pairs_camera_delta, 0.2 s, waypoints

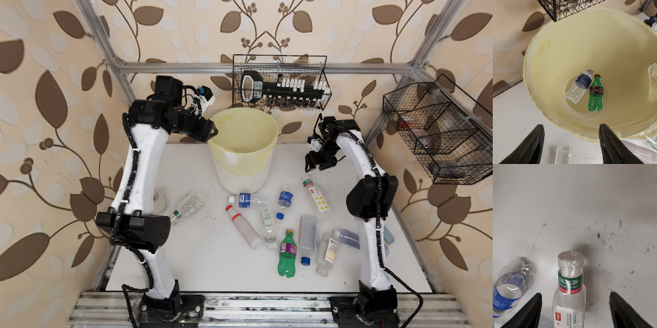R 290 21 880, -17 58 80, 96 -9 27, 64. L -126 -115 675, 42 -1 91, 82 44 -37, 54. Camera 802, 0 -63 -77

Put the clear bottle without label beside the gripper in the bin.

R: position x=+0 y=-1 z=-1 rotation rx=+0.7 ry=+0.3 rz=-0.1 grip=-1 | L: position x=-76 y=+110 z=+31 rotation rx=-19.6 ry=-10.1 rz=+4.9 grip=+9
